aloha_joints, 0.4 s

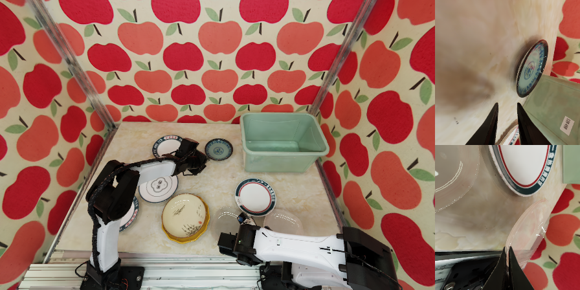R joints 72 73 38 -77 29 41, 107 -239 67, 36 -48 -80, 47 -65 60, 5. L joints -30 123 81 -5 9 -84, 457 0 37, 49 -48 -73, 57 -46 69, 30. Camera -54 -55 793, 63 0 -77, 0 -100 0
[-0.527, 2.142, 1.412, -0.092, 0.164, -1.459, 0.32, 1.253, 1.282, 0.657, -1.337, 0.513, 0.710, 0.05]

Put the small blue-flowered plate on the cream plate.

[-0.536, 2.153, 1.440, -0.023, 0.100, -1.483, 0.32, 1.253, 1.282, 0.657, -1.337, 0.513, 0.710, 0.00]
